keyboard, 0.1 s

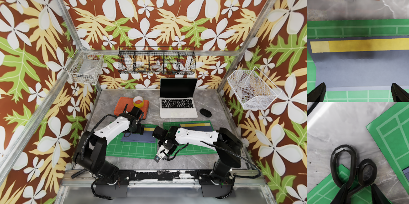R 84 831 273, -6 100 4, -76 -7 64, 35. L -127 811 390, 1 98 20, 100 0 -8, 94. Camera 878, 0 78 63, 100 -1 0

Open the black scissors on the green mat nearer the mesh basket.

R> a2 f5 s1 k1 l1
